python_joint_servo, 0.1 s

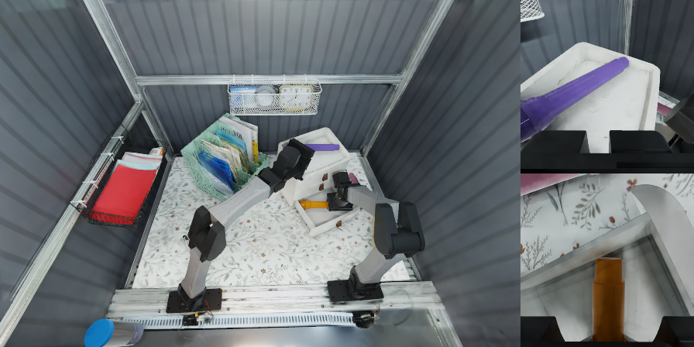R joints 1 98 57 -31 12 94, 360 -292 32, 30 -21 -93, -95 5 -32, 30. L joints -48 119 111 -12 0 1, 414 -148 254, 64 -69 -34, -74 -68 -1, 0. Camera -107 54 899, 62 -3 -79, -6 -100 -1
right.servo_j([0.015, 1.710, 0.998, -0.548, 0.212, 1.634])
right.gripper.move(0.030)
left.servo_j([-0.831, 2.076, 1.939, -0.215, -0.008, 0.012])
left.gripper.move(0.000)

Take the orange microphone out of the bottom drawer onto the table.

right.servo_j([-0.010, 1.648, 1.037, -0.681, 0.194, 1.584])
right.gripper.move(0.000)
left.servo_j([-0.830, 2.092, 1.902, -0.232, -0.009, 0.001])
